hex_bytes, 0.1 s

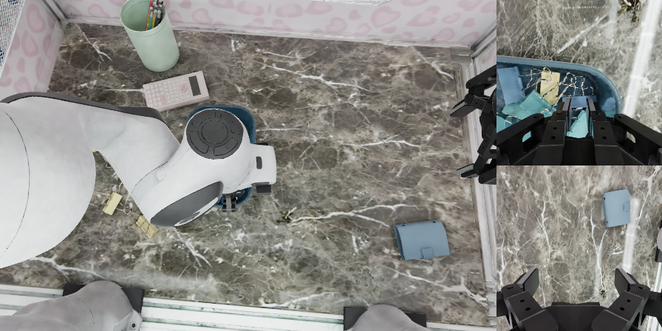R 316 442 163, -1 100 1, -6 1 -100, 85. L -40 689 148, 0 100 1, 5 1 -100, 17. Camera 754, 0 96 28, 100 0 0

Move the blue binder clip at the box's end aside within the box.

8008008008008008000068057FA79F800800800FFF
